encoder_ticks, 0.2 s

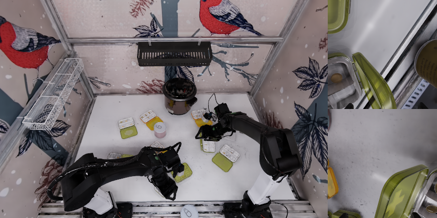R joints 12 102 68 -43 -31 9, 334 -141 78, 8 56 -83, 14 -83 -54, 59. L joints -60 86 49 -48 28 -12, 64 42 64, -33 -31 -89, -68 -58 45, 59. Camera -133 59 872, 65 0 -76, 0 -100 -1
2188,3204,2816,1557,1693,2156,59,1363,3022,2609,1505,2362,1911,59

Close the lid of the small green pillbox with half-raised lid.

2238,3244,2892,1457,1854,2255,60,1346,3031,2637,1478,2235,1816,60
